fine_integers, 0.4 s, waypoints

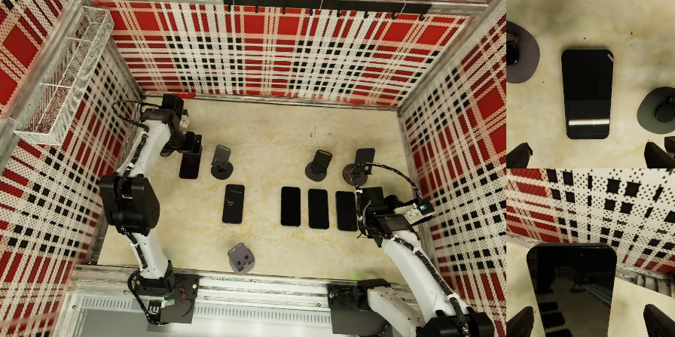R 225 -419 153, 27 -85 -45, -95 -32 4, 92. L 438 303 113, 18 -1 -98, 0 -100 1, 94. Camera 5 40 915, 42 2 -91, 6 -100 1
22524,-41921,15348,18354,-12854,10915,9248,43796,30283,11258,31232,-24,2811,9351

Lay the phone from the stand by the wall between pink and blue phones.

24067,-43023,14405,18711,-12981,11338,9380,43789,30290,11271,31231,-21,2815,9350
